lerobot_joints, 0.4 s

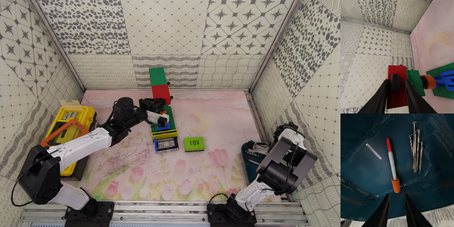R joints -41 99 64 -54 8 -96, 213 -516 58, -8 -12 -99, 82 -58 0, 31. L joints -35 87 59 18 12 83, 381 6 289, 68 -72 -16, -24 0 -97, 36. Camera -120 -50 883, 60 2 -80, 2 -100 0
{"right_j1.pos": -40.7, "right_j2.pos": 98.8, "right_j3.pos": 63.8, "right_j4.pos": -53.7, "right_j5.pos": 8.1, "right_j6.pos": -95.9, "right_grip.pos": 34, "left_j1.pos": -34.6, "left_j2.pos": 86.7, "left_j3.pos": 58.8, "left_j4.pos": 17.8, "left_j5.pos": 11.5, "left_j6.pos": 83.2, "left_grip.pos": 39}

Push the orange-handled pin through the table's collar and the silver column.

{"right_j1.pos": -40.7, "right_j2.pos": 98.9, "right_j3.pos": 63.8, "right_j4.pos": -53.7, "right_j5.pos": 8.1, "right_j6.pos": -95.9, "right_grip.pos": 34, "left_j1.pos": -33.7, "left_j2.pos": 79.8, "left_j3.pos": 55.2, "left_j4.pos": 14.7, "left_j5.pos": 12.3, "left_j6.pos": 83.6, "left_grip.pos": 37}
